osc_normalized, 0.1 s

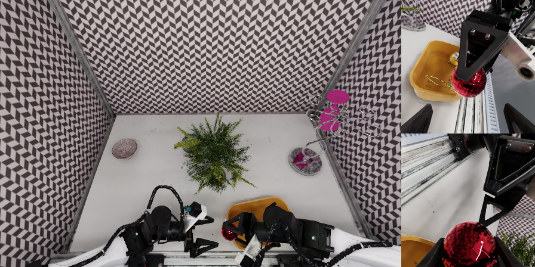R 82 -28 152, 16 85 -51, 32 44 84, 55. L 76 32 158, 2 -97 -23, -91 -11 39, 85. Camera -95 52 881, 62 2 -78, 0 -100 -2

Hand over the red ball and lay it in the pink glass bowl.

[0.000, 0.000, 0.000, 0.000, 0.000, 0.000, 0.07, 0.001, -0.076, -0.014, 0.004, -0.092, -0.015, -0.81]
